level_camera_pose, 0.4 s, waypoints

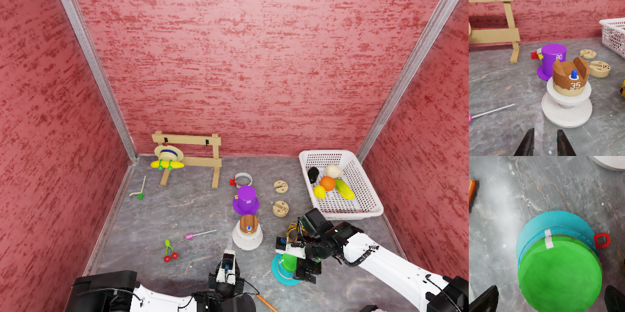R 220 805 286, -31 95 5, 24 3 97, 87. L -1 758 283, 14 21 97, 99 2 -15, 17. Camera 888, 1 72 69, 100 -2 0
R555701321469595505524503597087 L500689321514521597599502485017

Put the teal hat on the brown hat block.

R552711324468594507524501597088 L500689321514521597599502485016
